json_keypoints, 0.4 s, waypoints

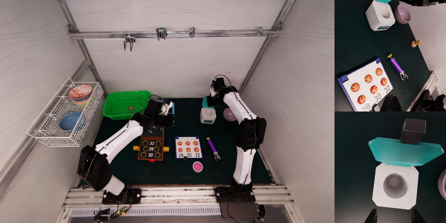R 513 -253 192, 48 -2 -88, 0 -100 3, 41. L 321 6 257, 32 -76 -57, -42 -65 63, 0. Camera -129 57 874, 65 0 -76, -1 -100 -1
{"right": {"points": [455.7, -250.5, 297.8, 513.1, -223.1, 191.6, 513.0, -283.8, 193.2]}, "left": {"points": [282.4, 96.8, 325.8, 316.8, -0.5, 263.8, 325.2, 12.6, 251.2]}}

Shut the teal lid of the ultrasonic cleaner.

{"right": {"points": [485.0, -249.4, 320.0, 570.8, -227.0, 233.5, 564.6, -288.3, 233.4]}, "left": {"points": [282.2, 96.9, 325.6, 316.5, -0.4, 263.5, 324.9, 12.6, 250.9]}}
